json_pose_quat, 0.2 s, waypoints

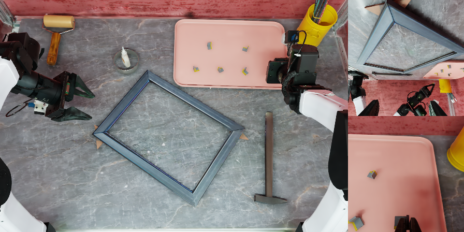R 527 -312 73, 80 -3 -60, -2 -100 3, 2. L 340 222 151, -1 -66 -75, 100 0 -1, 54. Camera 15 13 836, 40 -1 -92, 0 -100 1
{"right": {"position": [0.527, -0.312, 0.073], "rotation": [0.016, 0.894, -0.001, 0.447], "gripper": 0.002}, "left": {"position": [0.340, 0.222, 0.151], "rotation": [0.249, 0.662, 0.660, -0.254], "gripper": 0.054}}

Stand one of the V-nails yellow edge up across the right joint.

{"right": {"position": [0.487, -0.286, 0.080], "rotation": [0.033, 0.935, 0.100, 0.338], "gripper": 0.000}, "left": {"position": [0.340, 0.221, 0.151]}}
